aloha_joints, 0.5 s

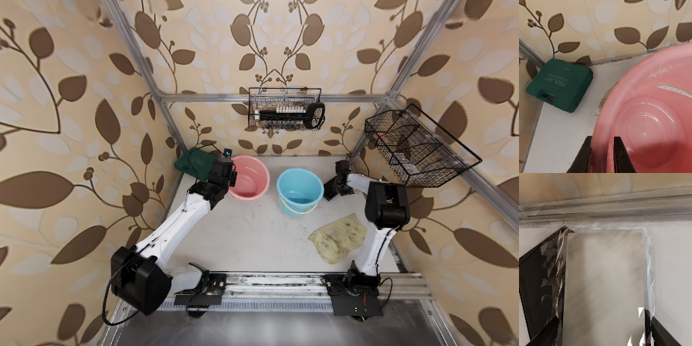R joints -5 122 81 -24 31 77, 466 -432 29, 32 -53 -78, -94 -12 -31, 66. L joints -22 78 66 -26 -25 0, 398 222 253, 83 12 -54, -2 -97 -25, 18. Camera -55 64 798, 63 1 -78, 1 -100 0
[-0.392, 1.355, 1.153, -0.454, -0.437, 0.002, 0.19, -0.089, 2.124, 1.409, -0.417, 0.534, 1.338, 0.70]

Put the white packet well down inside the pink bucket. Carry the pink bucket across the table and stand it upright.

[-0.392, 1.355, 1.153, -0.454, -0.438, 0.002, 0.00, -0.088, 2.124, 1.408, -0.409, 0.541, 1.335, 0.62]
